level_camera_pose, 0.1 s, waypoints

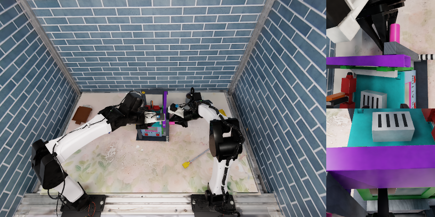R 33 744 506, -85 53 4, 5 1 100, 9. L -61 643 451, 55 72 43, 1 52 -86, 31. Camera 875, -1 78 63, 100 2 0
R508686377415553504505501600009 L485661363555572543501552414031

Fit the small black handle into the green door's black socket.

R508686377415552504505500600000 L485661363555571544501552414031
